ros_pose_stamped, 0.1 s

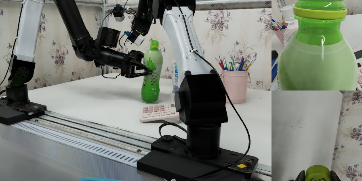R 436 131 235, 48 53 -70, 74 17 65, 29. L 317 7 125, 30 -93 -21, -94 -26 -22, 54. Camera -490 -482 265, 80 55 -22, 56 -83 0
right_pose: {position: {x: 0.4361, y: 0.1315, z: 0.2348}, orientation: {x: 0.514, y: 0.764, z: 0.386, w: 0.055}}
right_gripper: {position: 0.0288}
left_pose: {position: {x: 0.3170, y: 0.0068, z: 0.1252}, orientation: {x: 0.574, y: -0.526, z: 0.547, w: 0.309}}
left_gripper: {position: 0.0544}

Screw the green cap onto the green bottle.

right_pose: {position: {x: 0.4124, y: 0.1154, z: 0.2622}, orientation: {x: 0.480, y: 0.793, z: 0.366, w: 0.086}}
right_gripper: {position: 0.0175}
left_pose: {position: {x: 0.3193, y: 0.0076, z: 0.1213}, orientation: {x: 0.570, y: -0.526, z: 0.552, w: 0.304}}
left_gripper: {position: 0.0439}
